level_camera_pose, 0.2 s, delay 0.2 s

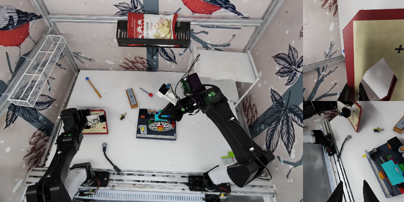R 47 631 334, -74 67 0, 39 43 82, 29. L -346 787 434, -2 53 85, 1 85 -53, 14. Camera 932, 0 84 54, 100 0 0
R512658333426567500539543582029 L414697359498553585501585447014

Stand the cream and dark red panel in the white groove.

R506657332426567510540531586030 L421687355505543590497590457000
